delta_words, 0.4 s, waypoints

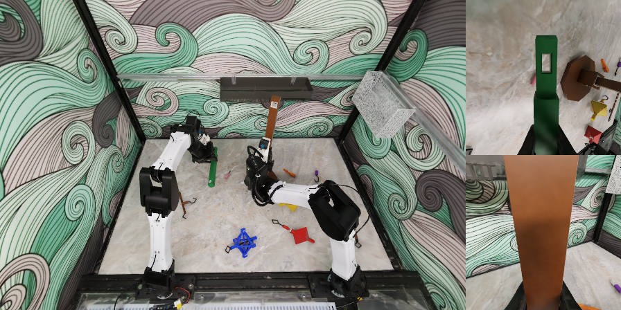R 146 652 600, 40 1 92, 92 -1 -39, 28. L -83 732 601, 50 85 16, 86 -51 4, 20. Camera 876, 0 76 65, 100 -1 0

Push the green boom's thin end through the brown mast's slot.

R down 6 near 3 tipaway 0 close 28 L right 0 close 20
